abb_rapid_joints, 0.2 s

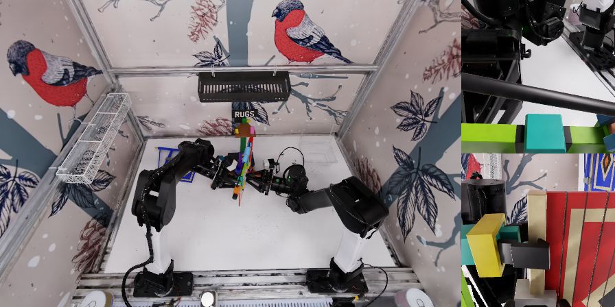R joints 25 107 40 65 -48 89, 339 -10 175, 29 96 -1, -1 -1 -100, 26. L joints -18 113 90 -69 73 92, 301 36 200, -31 -90 -31, -95 32 2, 25. Camera -126 65 876, 65 -1 -76, -2 -100 -1
T_ROB_R: MoveAbsJ [24.9,106.7,39.6,64.8,-47.8,88.6], vmax, fine, tool0;
T_ROB_R: g_MoveTo 25.5;
T_ROB_L: MoveAbsJ [-18.0,113.5,89.7,-68.7,72.9,91.5], vmax, fine, tool0;
T_ROB_L: g_MoveTo 25.2;

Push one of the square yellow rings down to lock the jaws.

T_ROB_R: g_MoveTo 0.0;
T_ROB_L: MoveAbsJ [-17.9,114.1,88.6,-67.7,69.9,91.1], vmax, fine, tool0;
T_ROB_L: g_MoveTo 0.0;
